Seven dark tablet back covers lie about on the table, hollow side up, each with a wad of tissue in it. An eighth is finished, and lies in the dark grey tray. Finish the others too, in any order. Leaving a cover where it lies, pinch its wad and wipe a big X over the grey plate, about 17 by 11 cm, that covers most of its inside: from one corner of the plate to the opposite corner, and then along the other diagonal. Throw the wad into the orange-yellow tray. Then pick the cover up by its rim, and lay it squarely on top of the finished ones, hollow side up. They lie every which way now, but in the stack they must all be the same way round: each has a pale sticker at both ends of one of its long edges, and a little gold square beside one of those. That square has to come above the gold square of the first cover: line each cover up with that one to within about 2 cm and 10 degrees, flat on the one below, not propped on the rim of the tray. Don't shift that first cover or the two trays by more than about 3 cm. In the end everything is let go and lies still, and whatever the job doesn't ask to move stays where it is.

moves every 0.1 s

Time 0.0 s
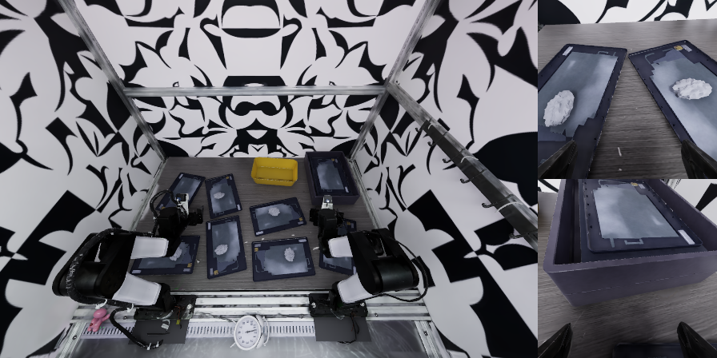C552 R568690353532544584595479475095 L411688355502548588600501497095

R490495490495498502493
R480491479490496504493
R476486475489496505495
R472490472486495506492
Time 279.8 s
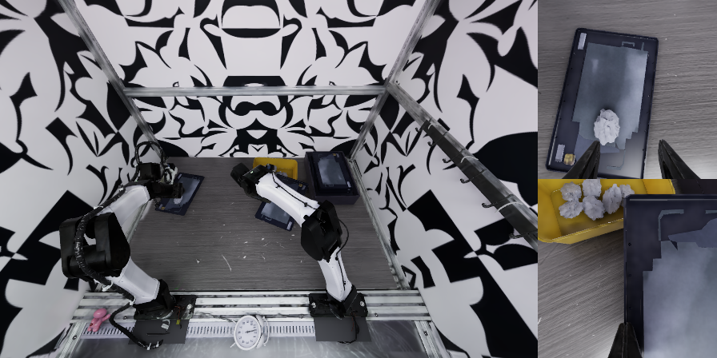C552 R499667359527585546592492461002 L395677370503584554600499496054

R518491515498491503499
R521493517499491503499
R522496518498490503499
R527498521498489503499
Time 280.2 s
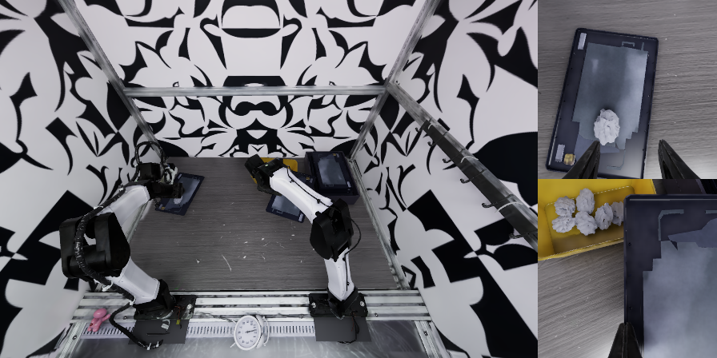C552 R509665364524586546594491467002 L395677370503584554600499496054

R518498518499491503499
R519498520500490503499
R519499520500489504499
R523499523500488504499
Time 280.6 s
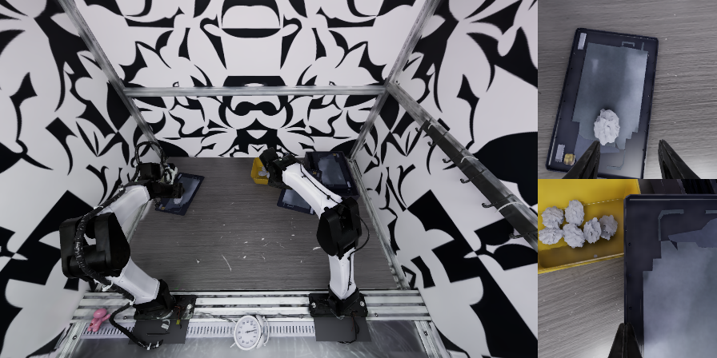C552 R518665371522586545595490472002 L395677370503584554600499496054

R517498519501490505499
R519497522502490504499
R518497523502489505499
R521496526502488505499
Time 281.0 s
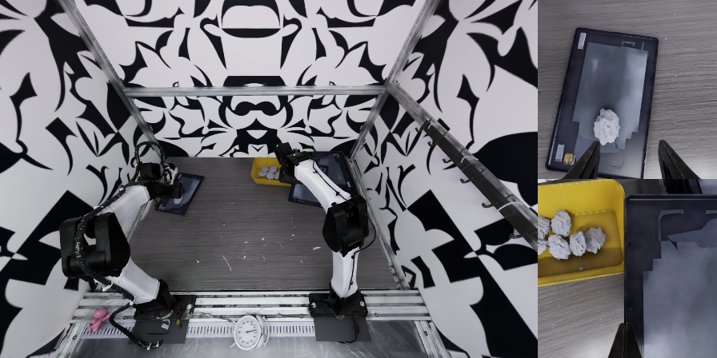C552 R529665377520587545597490477002 L395678370503584554600499496054

R514496522502489505499
R517496524503490504499
R517496527503488505499
R521495533504488505499
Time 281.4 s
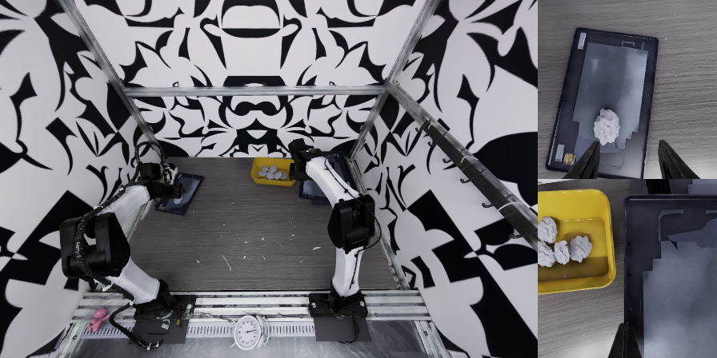C552 R539664381516588545598490483002 L395678370503584554600499496054

R514496530504490505499
R516501532504490504499
R516508532502488504499
R518510535501487504499
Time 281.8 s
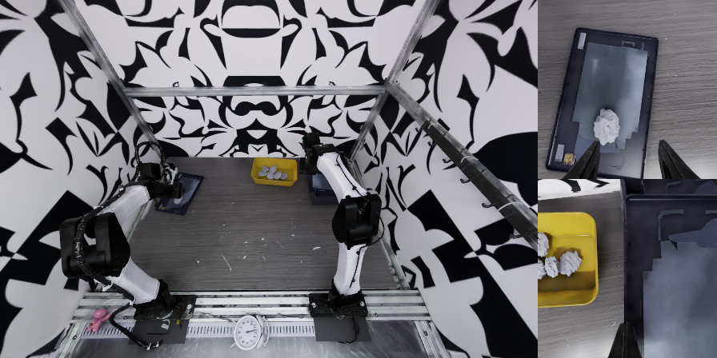C552 R548662388513587547599491489002 L395678370503584554600499496054

R513508531502489504499
R513506527502490504499
R508506522501490504499
R506505522501491504499
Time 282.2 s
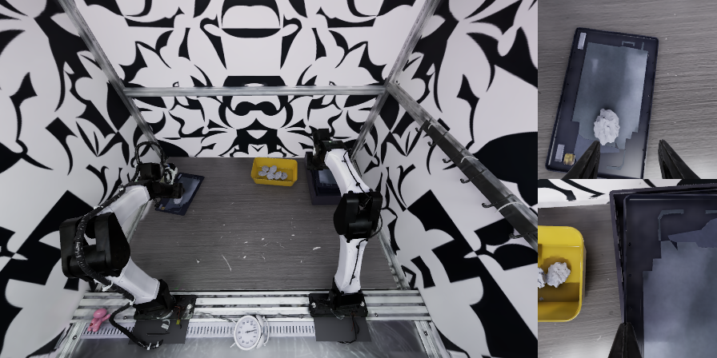C552 R555662394510587549599492494002 L395678370503584554600499496054

R505507520501492504499
R504510516500493504499
R502510514500493504499
R500509514500494504499
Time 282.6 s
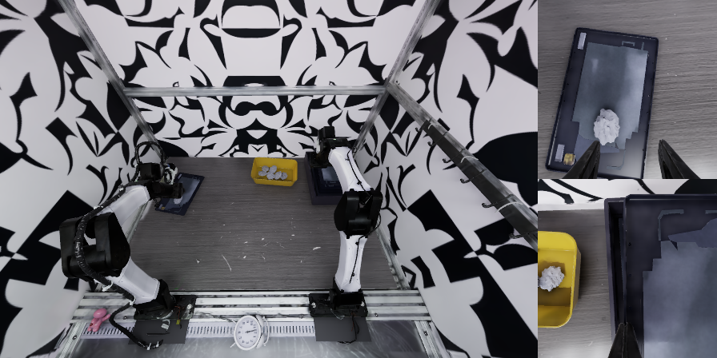C552 R559662397509587549600492497002 L395678370503584554600499496054

R499508514500494504499
R500508514501495504499
R501509514501495504499
R499509512500495504499
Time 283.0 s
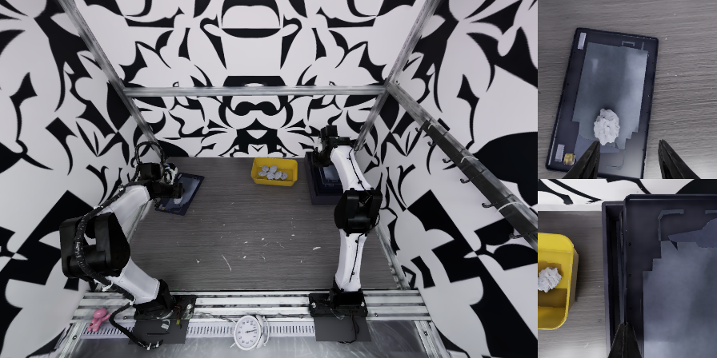C552 R561662398508587548600492499002 L395678370503584554600499496054

R497509512501496504499
R494508510501496505499
R493509509501497505499
R494509509501497504499
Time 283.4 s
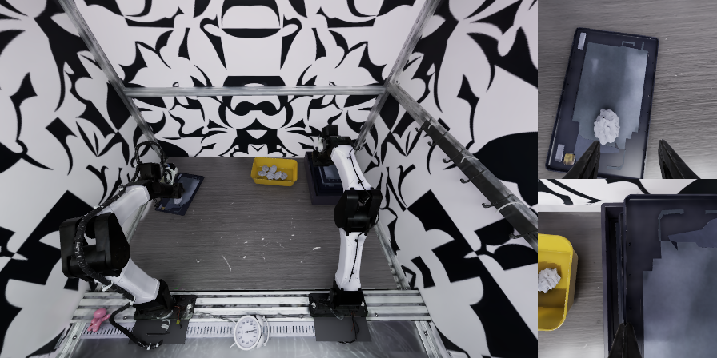C552 R561662399507587548600492500002 L395678370503584554600499496054

R494509509501497504499
R495508508501497504499
R497504508502498503499
R498499507503499501499
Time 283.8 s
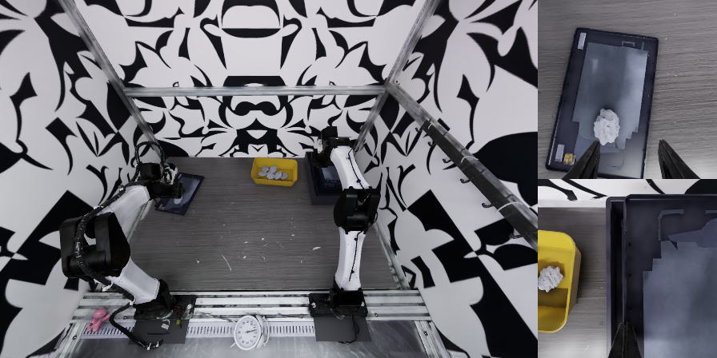C552 R560665400503588547600496503002 L395678370503584554600499496054

R500496505
R500496503
R500498501
hold
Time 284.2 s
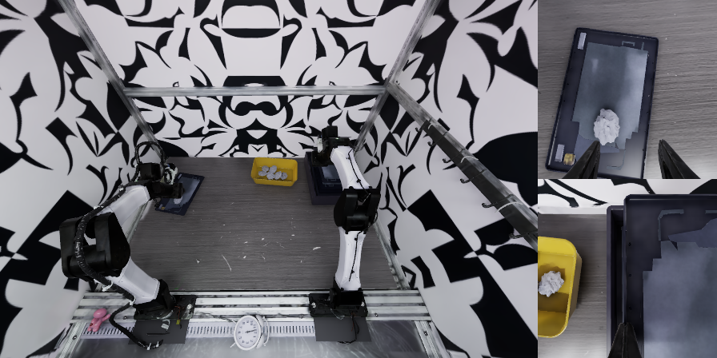C552 R560665402503587549600495503002 L395678370503584554600499496054

hold
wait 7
R500507499
R500513499
R500515500
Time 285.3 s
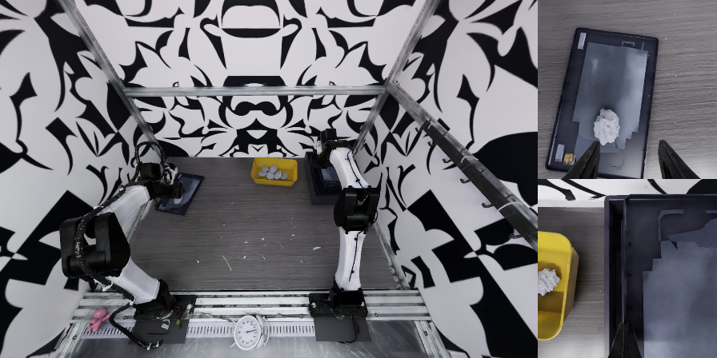C552 R560670401503588547600495503002 L395678370503584554600499496054

R500509501
R500500504504500500499
R500500503503500500499
R500501501
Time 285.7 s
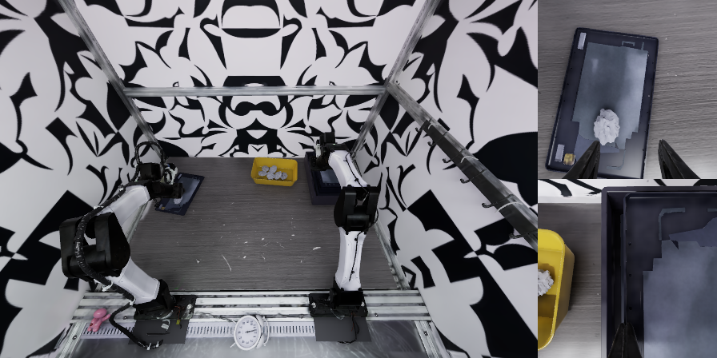C552 R560673402503588548600495503002 L395678370503584554600499496054

R501502500
R501505499
R501504497
R501502496
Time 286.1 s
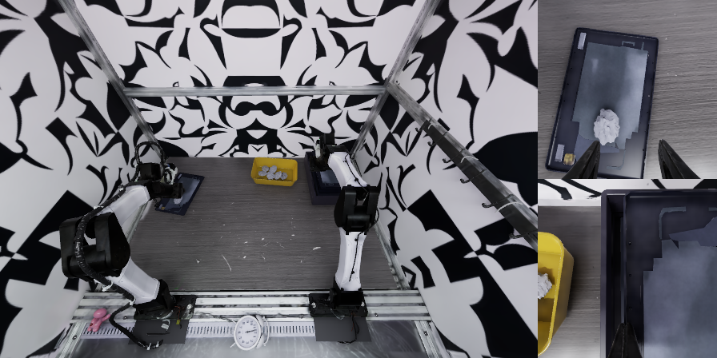C552 R560674402503587550600495503002 L395678370503584554600499496054

R501502496
R501502496
R501502496
R501502496
R501502496
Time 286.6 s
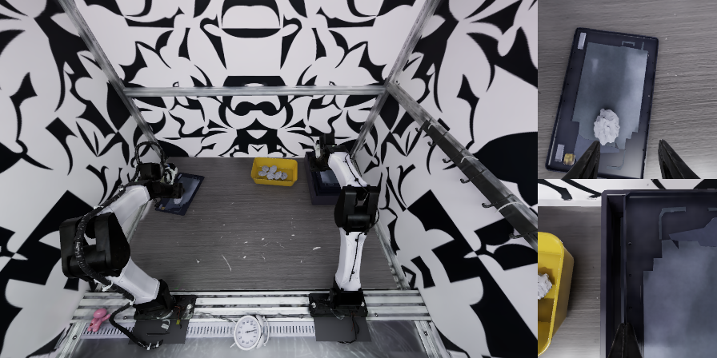C552 R560674402503586550600495503002 L395678370503584554600499496054

R501502496
R501502496
R501502496
R501502496
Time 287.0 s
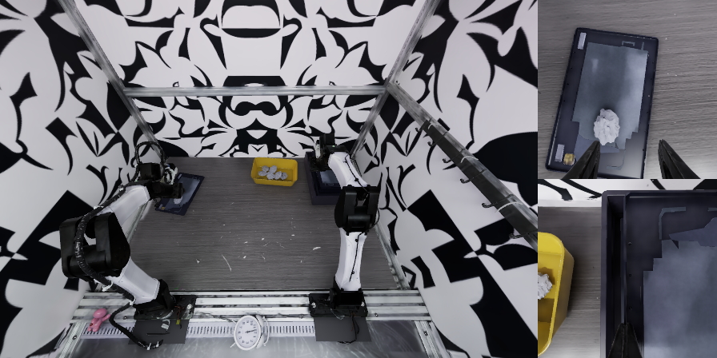C552 R560674402503586551600495503002 L395678370503584554600499496054

R501502496
R501502496
R500502497
R501502497498500500515
R501502497498500501515
R501501498499500500511
R502501499
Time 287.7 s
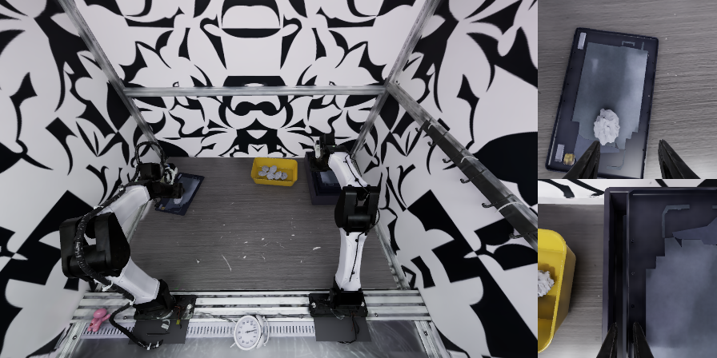C552 R560674402502587550600496504015 L395678370503584554600499496054

R502501499
R502501499
R502487493
R502473487
R502461483
R495455478502496501500
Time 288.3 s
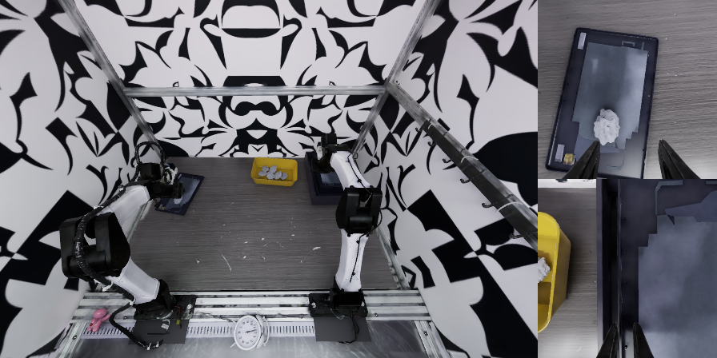C552 R562672396503590544600495503015 L395678370503584554600499496054

R488452475505492501500
R486459480507490501500
R482478475506486502500
R477496475504483502500
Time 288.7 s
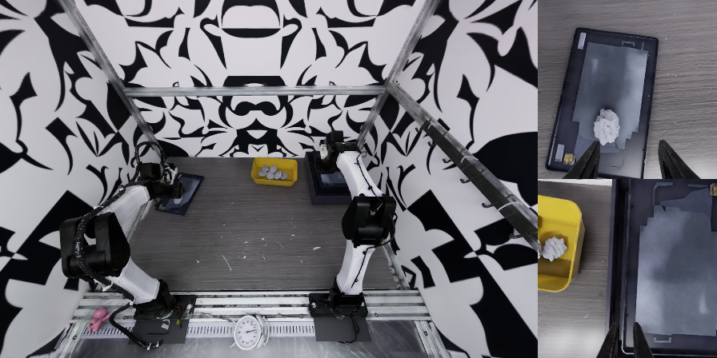C552 R561662384501590544599494510015 L395678370503584554600499496054

R476505477503482502500
R474502481506480503500
R473497483509479503500
R473494485510479504500
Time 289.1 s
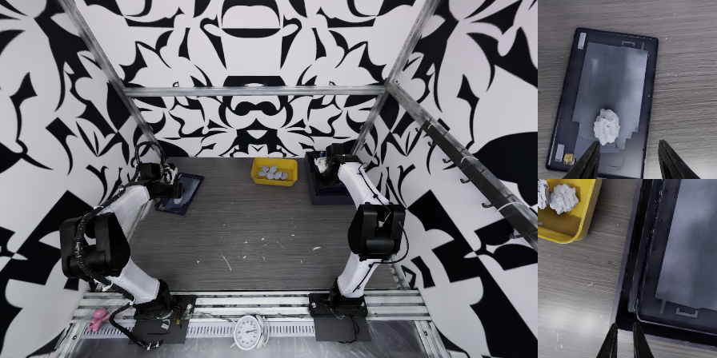C552 R558668371494592538597496525015 L395678370503584554600499496054

R472495485511479504506
R470499485510478504506
R469504483509478503500
R468505483508478503500 L494506502
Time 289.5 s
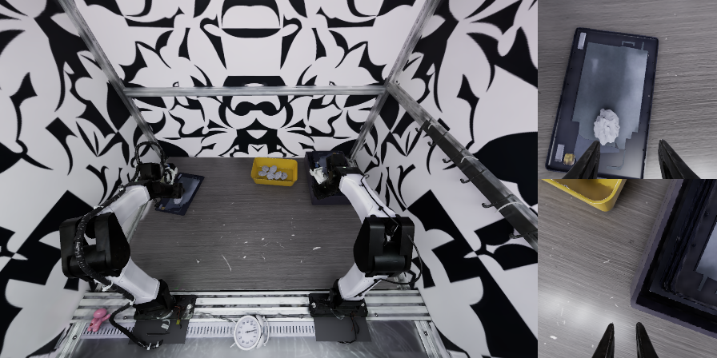C552 R554672360487592536591497541021 L395678370503584554600499496054

R469505483509478504500 L488512503
R471504484509479504500 L485516504
R475499494509483504500 L487513503
R477497498509485504500 L491509504
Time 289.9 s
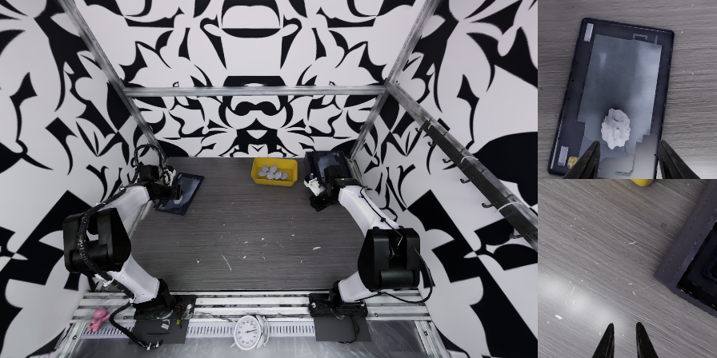C552 R550676351481592533584498554021 L391682370502585552600499498054

R478497501508486504500 L494506505502502500500
R478500497507487504500 L495507505502503499500
R479499498507488504500 L494507504
R480498501507490504500 L495506503
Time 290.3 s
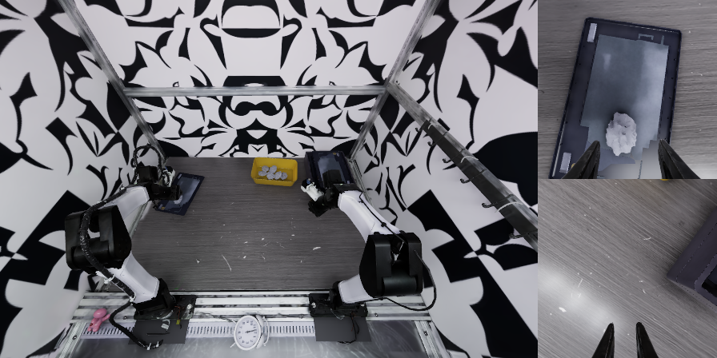C552 R547678346478592532579497561021 L388684371501585553600499498054

R482496503507491504500 L497505503
R482495504506491504500 L498504503
R482496504506492504500 L498504502
R482496503506492504500 L497504502
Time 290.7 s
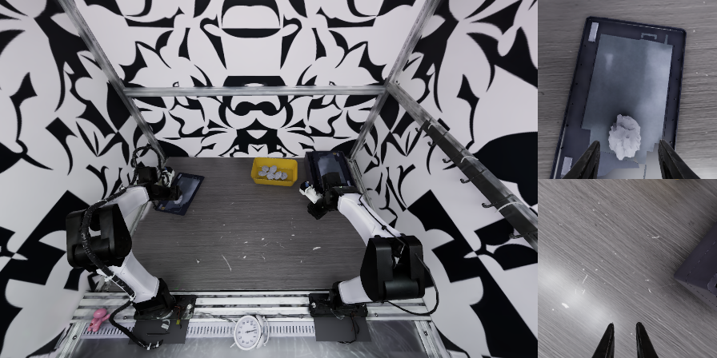C552 R546679344476592532576497565021 L387686372502585553600499498054

R482497503506492504500 L497504501
R484495506506493504500 L499503501
R485494509506495505500
R486493510506496505500
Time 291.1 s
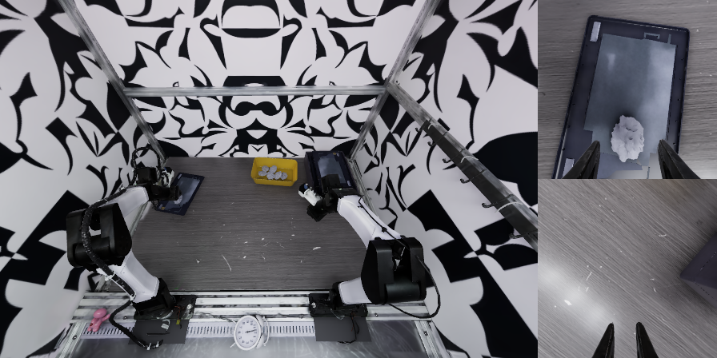C552 R545680343476592531574497567021 L386686372502585553600499498054

R486493510505496505500
R486493510505496504500
R486493510505496504500
R488494510505496504500
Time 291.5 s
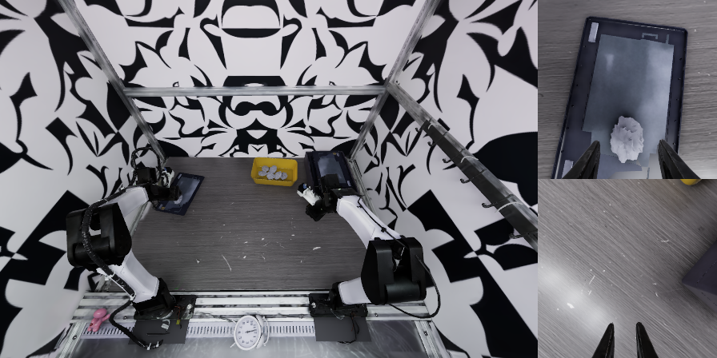C552 R543679344473591533573497568021 L387686372503584554600499496054

R492495508504498503500
R496496506503499502500
R498498504
R499499502
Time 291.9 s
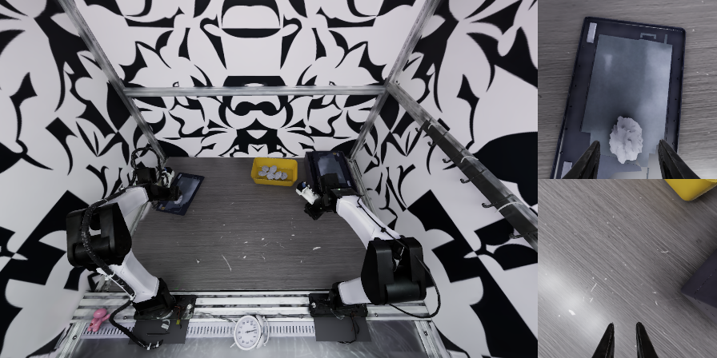C552 R542678345471589535572497569021 L387686372504584554600498496054

hold
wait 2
L499509500
L498516500
L498521500
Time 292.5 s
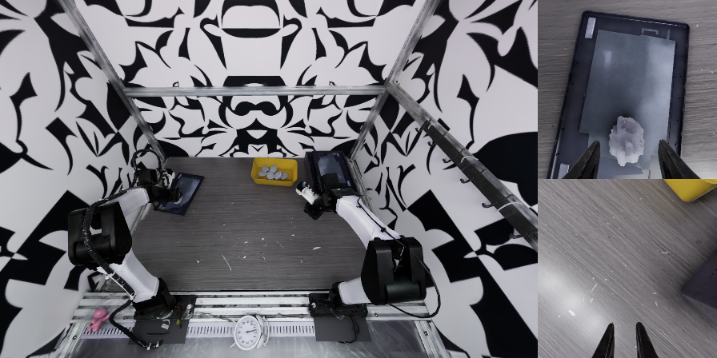C552 R542678345470589535572497569021 L387690372504585553600498496054

L498518501
L498511503
L498506505503501501500
L498505505503501501500
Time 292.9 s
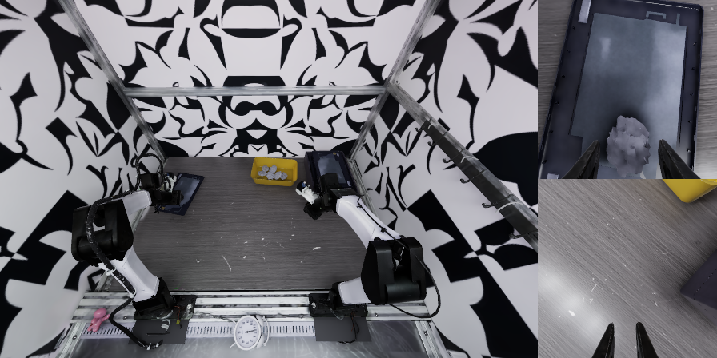C552 R542678345470589535572496569021 L386695371504585553600498496054

L499506504
L499507503
L500507503
L500504502
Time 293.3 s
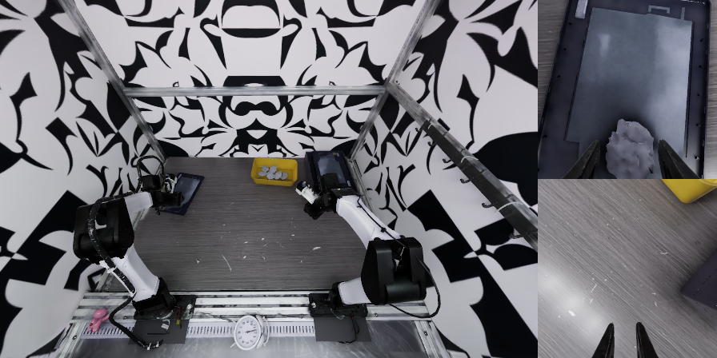C552 R542678346470589535572496569021 L386698372504584553600498495054

L500501502
L500499502
L500499502
hold
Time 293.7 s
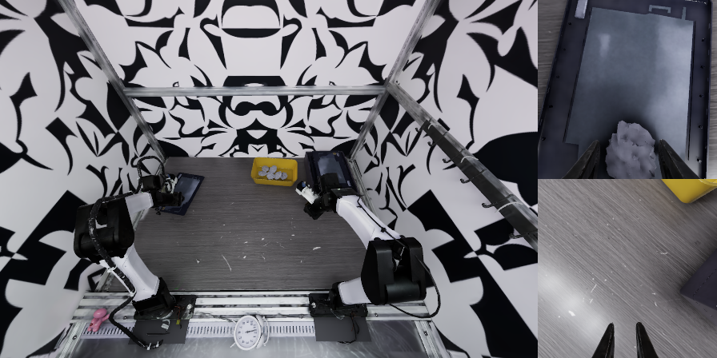C552 R542678346470589535572496569021 L386698372504584554600499495054

hold
hold
hold
L500500500500501500460
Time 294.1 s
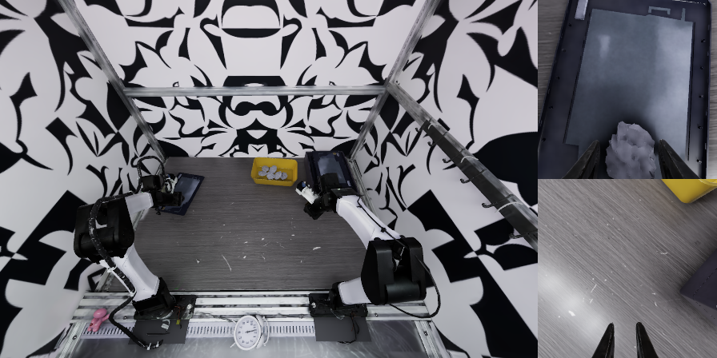C552 R542678346470589535572496569021 L386698372504584554600499495054

L500499500500501500460
L500500500500500500463
L499500499499500501472
L499500499499500501472
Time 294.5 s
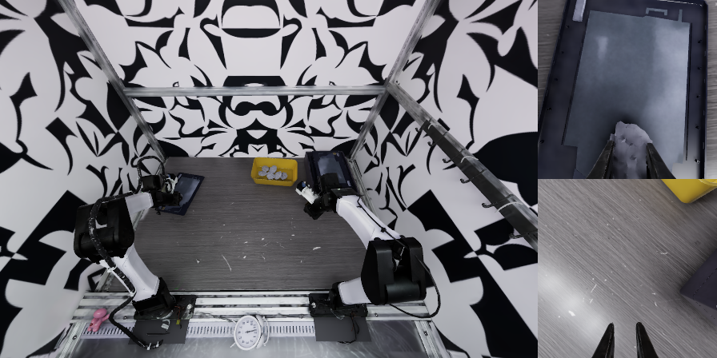C552 R542678346470589535572496569021 L386698372505584554600498494028

L499500499499500500472
L503492510499498500490
L508485520499496500490
L513477530500495500490
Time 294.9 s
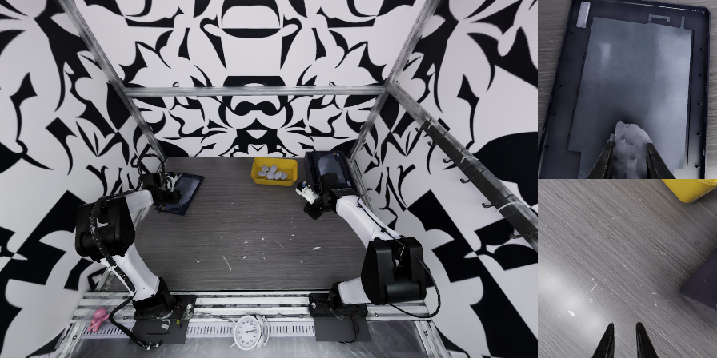C552 R542678346470589535572496569021 L386696376504584554600499495028

L517473533500494500490
L519481535499493500490
L518492536498492500490
L518501536497491500490
